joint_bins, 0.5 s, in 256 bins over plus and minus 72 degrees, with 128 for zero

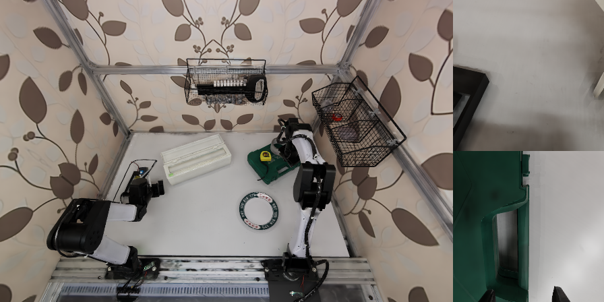R joints -4 121 110 -73 9 55, 430 -357 114, 8 -15 -99, -86 -51 1, 36. L joints -5 89 20 34 -12 -5, 358 312 45, 82 14 -55, 14 -99 -3, 93. Camera -111 -70 881, 62 1 -78, 1 -100 -1

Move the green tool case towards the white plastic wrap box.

127 130 108 150 128 127 94 128 128 128 128 128 128 255
